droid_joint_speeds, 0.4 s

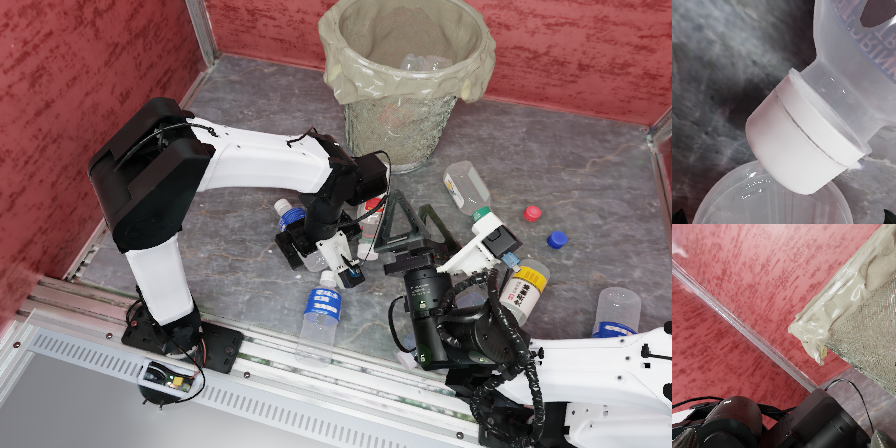R joints 81 81 22 84 56 31, 189 -24 265, 90 36 24, 40 -51 -76, 83. L joints -43 102 65 -60 -2 89, 204 123 34, -7 12 -99, -73 67 13, 91. Camera -120 2 701, 51 13 -85, 25 -97 0

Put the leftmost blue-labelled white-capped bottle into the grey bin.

[0.00, 0.00, 0.00, 0.00, 0.00, 0.00, 0.08, -0.01, 0.02, -0.04, 0.05, -0.01, -0.01, 0.00]
